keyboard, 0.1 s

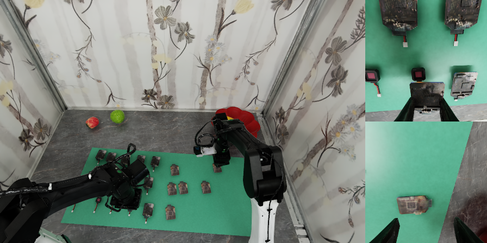R 189 817 513, -2 100 7, -5 -8 100, 70. L -167 823 299, 6 100 3, 99 -6 -9, 33. Camera 874, 3 74 67, 100 -4 0

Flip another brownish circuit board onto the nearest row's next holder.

R> r1 x1 L> x11
